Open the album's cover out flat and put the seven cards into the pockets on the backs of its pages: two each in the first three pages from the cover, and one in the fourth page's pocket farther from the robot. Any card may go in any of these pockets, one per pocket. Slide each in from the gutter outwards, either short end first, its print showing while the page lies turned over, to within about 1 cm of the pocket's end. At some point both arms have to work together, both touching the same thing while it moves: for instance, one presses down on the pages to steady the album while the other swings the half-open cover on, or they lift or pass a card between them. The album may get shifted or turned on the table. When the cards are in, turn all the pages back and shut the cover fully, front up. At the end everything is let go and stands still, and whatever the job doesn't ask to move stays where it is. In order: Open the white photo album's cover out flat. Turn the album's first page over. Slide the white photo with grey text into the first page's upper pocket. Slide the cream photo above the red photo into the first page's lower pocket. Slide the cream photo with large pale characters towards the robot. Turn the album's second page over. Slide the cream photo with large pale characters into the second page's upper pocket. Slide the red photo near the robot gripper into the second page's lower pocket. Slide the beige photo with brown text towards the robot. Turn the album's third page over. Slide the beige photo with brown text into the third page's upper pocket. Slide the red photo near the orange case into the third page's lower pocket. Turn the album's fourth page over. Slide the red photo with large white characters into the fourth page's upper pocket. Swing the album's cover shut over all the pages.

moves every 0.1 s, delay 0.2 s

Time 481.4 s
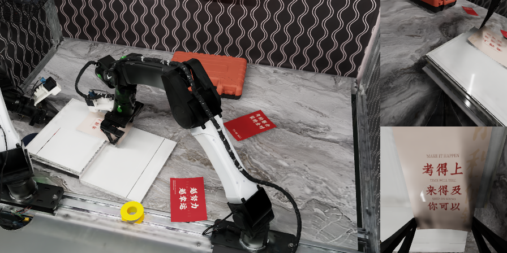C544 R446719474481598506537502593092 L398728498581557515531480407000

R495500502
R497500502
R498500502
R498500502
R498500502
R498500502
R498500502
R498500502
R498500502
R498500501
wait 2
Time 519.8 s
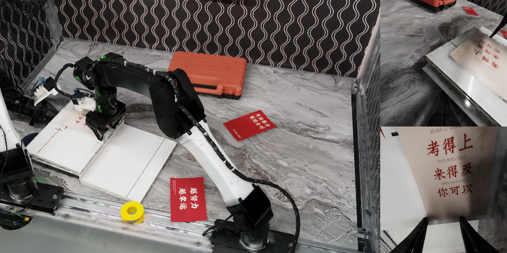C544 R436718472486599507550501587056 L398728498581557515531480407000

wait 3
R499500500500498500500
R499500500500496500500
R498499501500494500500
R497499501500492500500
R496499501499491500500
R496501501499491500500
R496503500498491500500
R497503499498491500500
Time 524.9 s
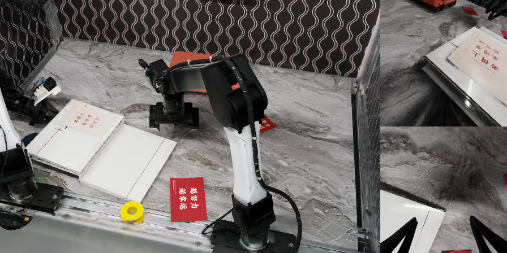C544 R489718477501595531600501493092 L398728498581557515531480407000

R540486516511531500500
R540487515511531499500
R540486515511531499500
R540486514511530498500
R541488513511530497500
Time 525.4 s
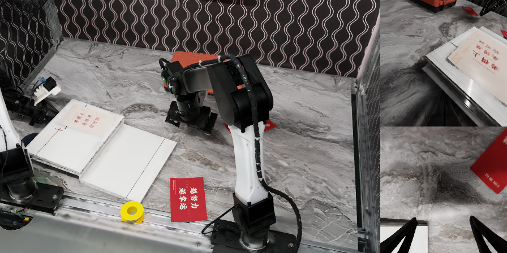C544 R503720480513594532591501459092 L398728498581557515531480407000

R543489512510531496500
R543491512509531496500
R543493511508530495500
R532494509506522495500
R528494508506520495500
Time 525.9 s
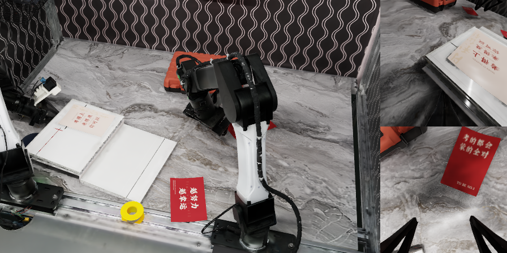C544 R517721483525591532571505430092 L398728498581557515531480407000

R525492509506518495500
R526491510505518495500
R524490510505515495500
R519492508504512495500
R515494506504509495500
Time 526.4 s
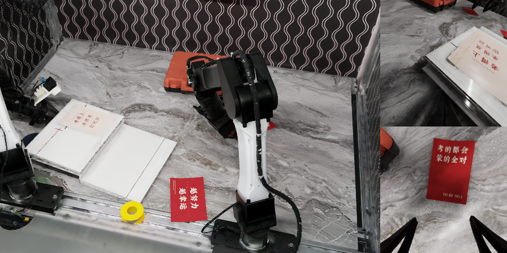C544 R525723484532591527555505417092 L398728498581557515531480407000

R513496506503507495500
R513497507503507495500
R513497507504506495500
R512497508504506495500
R511495508504505495500
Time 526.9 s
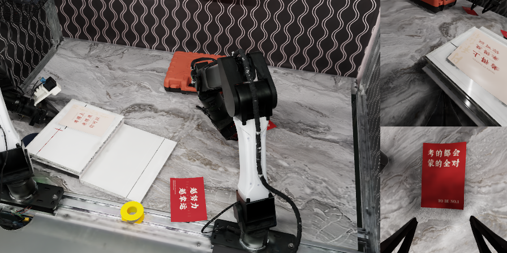C544 R527725484535591524549505413092 L398728498581557515531480407000

R510495506504504495500
R509493506503503495500
R509492506503503495500
R509492505503503495500
R509492505503503495500
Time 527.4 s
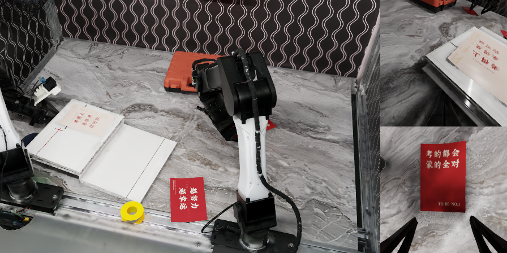C544 R528726485535590525547506412092 L398728498581557515531480407000

R508492504503502495500
R505493504502501497500
R502494503
R500496503
R500498501
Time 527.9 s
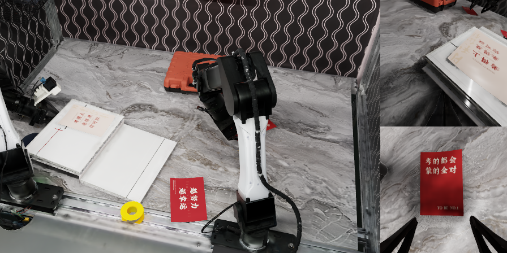C544 R530725486539588526545506411092 L398728498581557515531480407000

hold
hold
hold
R499503499
R500506499500501500500
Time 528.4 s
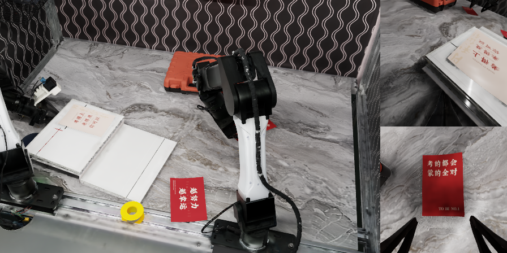C544 R530724486540588526545506411092 L398728498581557515531480407000

R500508498
R500511498500502500500
R500512498
R501515497
R501515497499502500500
R501515496
R501514496
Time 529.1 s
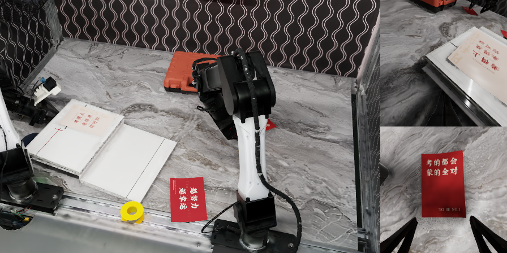C544 R530726487540588526544507410092 L398728498581557515531480407000

R501512496
R501511496
R501512496
R501512496
R501513496
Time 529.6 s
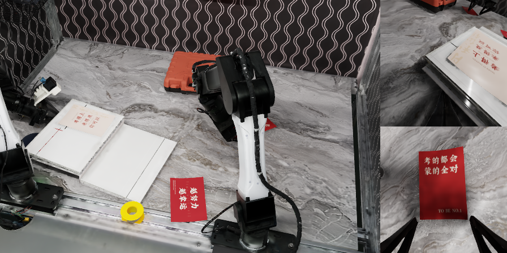C544 R530728487540588526543507410092 L398728498581557515531480407000

R501512495
R501512495
R501511495
R501510496
R501509496
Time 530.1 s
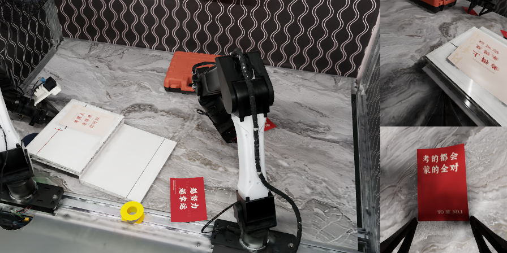C544 R530729487540588526543507410092 L398728498581557515531480407000

R501509495
R501508495
R501508495
R500500500500500500500
R500500500
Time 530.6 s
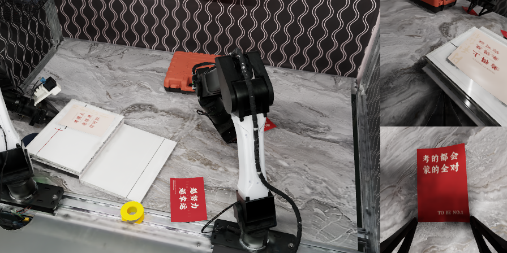C544 R531730487541587526542507410092 L398728498581557515531480407000

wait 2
R499501499
R499501498498500501500
R499501499
R498501500
R497501501
R497501502
R496501503
R496501504
R495501505498501501500
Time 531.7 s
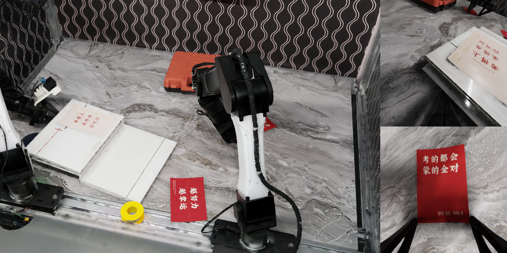C544 R531730487541587525542506410092 L398728498581557515531480407000

R495501506498502501500
R495501506498502500500
R494501506498502500500
R494501506498502500500
R495501506498503501500
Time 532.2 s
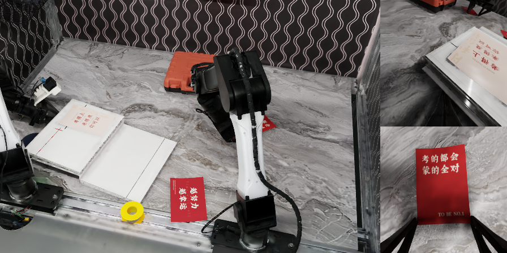C544 R531730488543588521541502409092 L398728498581557515531480407000

R495502505498503501500
R495503504498502501500
R495504503498502501500
R495505501497502500500
R495505500497501500500
